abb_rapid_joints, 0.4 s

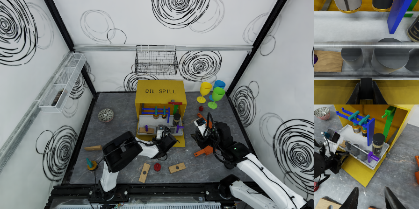R joints 24 50 38 -26 -7 -6, 255 -162 194, 65 44 -62, 57 -82 0, 42. L joints -56 111 51 5 -41 -43, 319 27 30, 78 0 -62, -1 -100 -1, 16. Camera -119 63 901, 64 -2 -77, -1 -100 1
T_ROB_R: MoveAbsJ [24.2,49.6,37.8,-26.5,-7.2,-5.9], vmax, fine, tool0;
T_ROB_R: g_MoveTo 41.6;
T_ROB_L: MoveAbsJ [-55.9,111.4,51.2,5.4,-40.8,-42.8], vmax, fine, tool0;
T_ROB_L: g_MoveTo 16.4;

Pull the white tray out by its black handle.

T_ROB_R: g_MoveTo 42.2;
T_ROB_L: MoveAbsJ [-60.4,107.6,47.2,0.6,-42.1,-48.9], vmax, fine, tool0;
T_ROB_L: g_MoveTo 0.5;
